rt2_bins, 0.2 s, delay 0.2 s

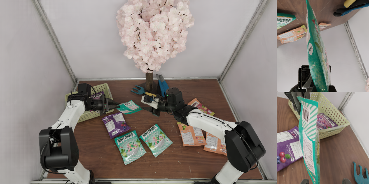R 371 38 205, 38 85 -37, 90 -24 37, 40. L 366 182 202, 25 -87 -42, 93 11 34, 12. Camera -112 52 882, 64 2 -76, 0 -100 -2

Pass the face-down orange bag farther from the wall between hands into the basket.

0 121 116 125 114 125 111 144 132 145 143 143 116 132 255
